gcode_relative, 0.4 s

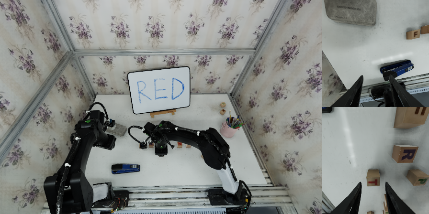R 234 37 49, 2 2 -100, 100 -1 2, 45. L 231 316 141, 16 -4 -99, -26 -97 -1, 53. Camera -133 50 875, 65 -2 -76, -2 -100 1

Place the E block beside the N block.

T1 G91 G1 X28.1 Y-39.2 Z8.8 A-1.2 B2.3 C-33.8 S46.1
T2 G91 G1 X0.0 Y0.0 Z0.0 A0.0 B0.0 C0.0 S53.6
